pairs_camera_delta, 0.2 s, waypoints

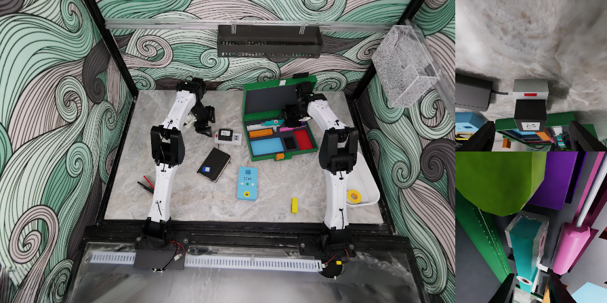R 252 -138 1119, -37 20 91, 16 98 -15, 34. L -72 -105 1078, 38 52 77, 13 -85 51, 74. Camera 956, -1 -51 -86

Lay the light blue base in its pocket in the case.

R: position x=+7 y=-1 z=-9 rotation rx=+0.1 ry=+1.0 rz=-0.7 grip=+1 | L: position x=+0 y=+0 z=+0 rotation rx=+0.6 ry=+0.4 rz=+0.0 grip=+1
